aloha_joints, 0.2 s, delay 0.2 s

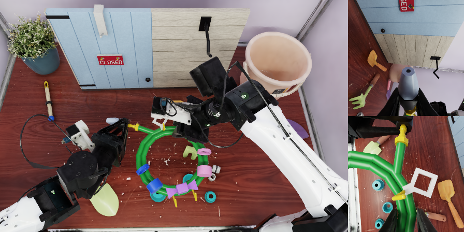R joints 33 90 91 -67 -22 -44, 262 -56 239, 8 50 -86, 99 -15 1, 26. L joints -53 58 27 20 -27 -96, 273 82 231, 89 -41 -19, 18 -6 98, 23. Camera -7 -7 861, 44 -6 -90, -2 -100 5
[-0.918, 1.017, 0.480, 0.350, -0.467, -1.673, 0.26, 0.582, 1.571, 1.592, -1.173, -0.383, -0.768, 0.29]

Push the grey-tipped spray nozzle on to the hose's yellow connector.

[-0.982, 1.075, 0.508, 0.376, -0.531, -1.688, 0.00, 0.583, 1.571, 1.592, -1.174, -0.382, -0.768, 0.00]
